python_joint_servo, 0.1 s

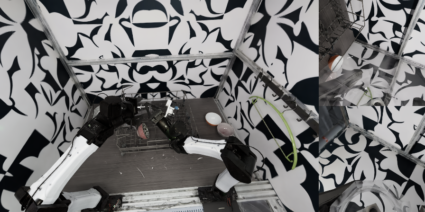R joints 49 91 53 65 5 64, 324 36 383, 66 61 44, 56 -1 -83, 84. L joints -34 72 83 -31 2 -104, 320 72 387, 73 -57 -37, 44 -1 90, 79. Camera -125 10 862, 68 -5 -73, -8 -100 -1
right.servo_j([0.852, 1.591, 0.919, 1.129, 0.082, 1.126])
right.gripper.move(0.084)
left.servo_j([-0.591, 1.259, 1.457, -0.537, 0.029, -1.809])
left.gripper.move(0.079)

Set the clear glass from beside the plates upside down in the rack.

right.servo_j([0.830, 1.610, 0.986, 1.064, 0.036, 1.142])
left.gripper.move(0.064)
